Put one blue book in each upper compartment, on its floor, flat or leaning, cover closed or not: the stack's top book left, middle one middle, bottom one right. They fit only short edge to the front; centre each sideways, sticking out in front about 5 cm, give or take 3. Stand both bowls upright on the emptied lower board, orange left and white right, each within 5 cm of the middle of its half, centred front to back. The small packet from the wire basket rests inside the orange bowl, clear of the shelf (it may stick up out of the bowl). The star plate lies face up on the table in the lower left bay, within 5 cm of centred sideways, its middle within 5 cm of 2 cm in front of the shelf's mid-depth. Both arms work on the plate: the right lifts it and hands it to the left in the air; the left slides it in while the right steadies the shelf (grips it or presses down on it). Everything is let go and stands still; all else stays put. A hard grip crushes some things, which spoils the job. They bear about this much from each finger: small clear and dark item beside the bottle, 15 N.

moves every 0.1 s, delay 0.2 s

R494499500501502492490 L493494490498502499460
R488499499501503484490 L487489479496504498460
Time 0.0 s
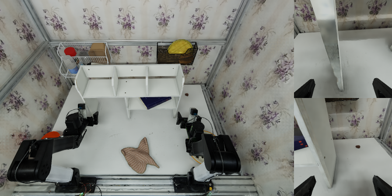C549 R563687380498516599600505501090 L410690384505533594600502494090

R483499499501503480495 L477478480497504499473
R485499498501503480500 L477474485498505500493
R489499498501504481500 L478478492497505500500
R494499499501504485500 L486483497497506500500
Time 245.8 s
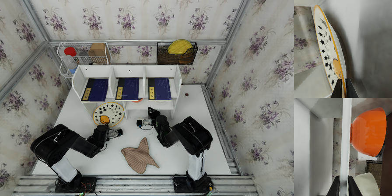C549 R504688389463511592495401510012 L434712372497548588499588452005

L504503512
L504503511498503500495
L504503508498503500495
L505503506498503500495
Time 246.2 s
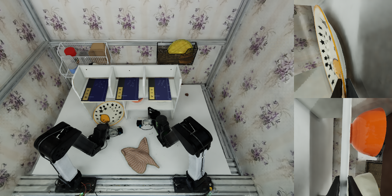C549 R504688389463511592495401510012 L434713375497547588499588453005

L504503503498503500495
L504503503498503500495
L504503503498503500495
L505503502498503500495
L504503502
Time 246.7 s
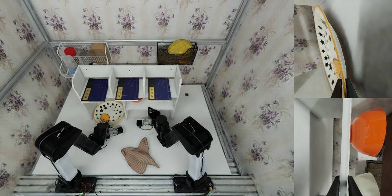C549 R504688388463511592495401510012 L434713376498547588499588453005

L503503500
L501503499
L500503498
L500503498
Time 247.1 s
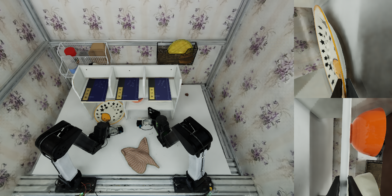C549 R504688388463511592495401510012 L434712377499548588499588452005

L500503498
L500503498
L500503498
L500503498
L500503499
L500503498
R500500500500500500534 L500503498499500501515
R500500500500500500534 L500503498499500501515
R499499500501500500525 L500502499499500501513
R498497502
R498496502
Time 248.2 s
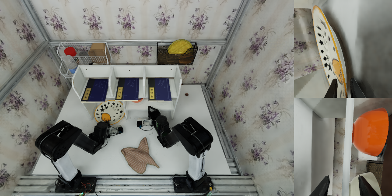C549 R505688388463513592493401511045 L435713377500549587498587451019

R499496502
R504495491 L497499487499498502500
R510494480 L494498473496498503500
R515494468500501501500 L494489464496498503500
